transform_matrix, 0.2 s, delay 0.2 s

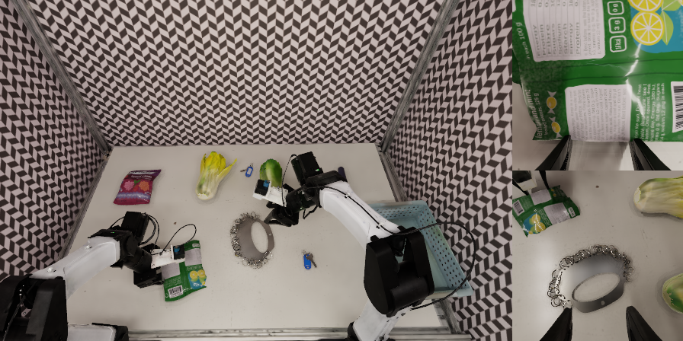R 334 -84 148, 11 65 -75, 98 -17 -1, 48. L 212 244 18, 6 -25 -97, -96 -27 1, 56. Camera -109 -48 883, 64 0 -77, -1 -100 -1
right matrix: 0.136 0.985 0.108 0.334 0.738 -0.173 0.652 -0.084 0.661 -0.009 -0.751 0.148; gripper: 0.048
left matrix: 0.264 -0.963 0.056 0.212 -0.931 -0.270 -0.247 0.244 0.252 0.013 -0.968 0.018; gripper: 0.056

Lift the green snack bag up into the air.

right matrix: 0.094 0.992 0.079 0.323 0.760 -0.123 0.638 -0.060 0.643 -0.001 -0.766 0.138; gripper: 0.037
left matrix: 0.382 -0.924 -0.001 0.207 -0.874 -0.361 -0.326 0.262 0.301 0.126 -0.945 0.044
